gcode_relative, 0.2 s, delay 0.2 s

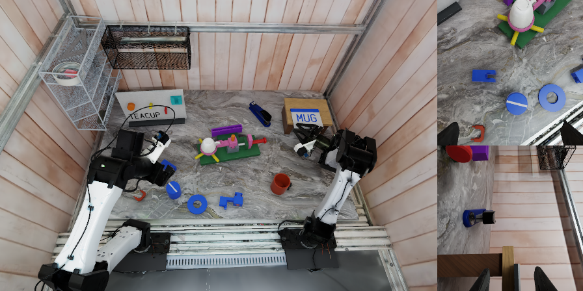R 446 -333 99, 66 75 -1, 3 -1 100, 44. L 201 219 234, 47 -33 -82, -57 -82 0, 94. Camera -180 50 950, 54 -3 -84, -3 -100 2

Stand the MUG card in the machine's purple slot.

T1 G91 G1 X0.0 Y0.0 Z0.0 A0.0 B0.0 C0.0 S44.8
